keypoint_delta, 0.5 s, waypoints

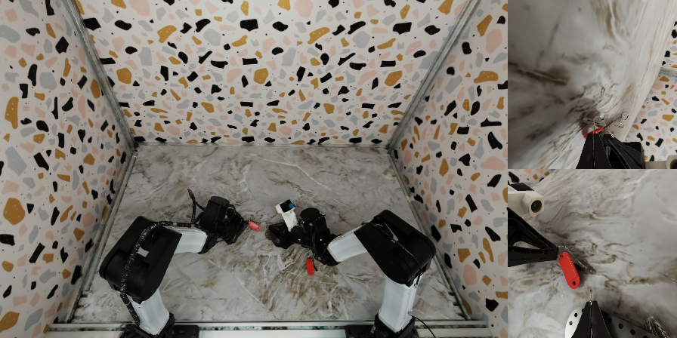R 85 853 445, -73 49 47, 66 34 67, 2. L -10 843 456, 59 64 49, 40 -76 51, 2. Camera 875, 2 77 64, 100 -2 0

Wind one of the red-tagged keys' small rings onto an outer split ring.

R500500500503502503497499497 L504488508509486504513482512
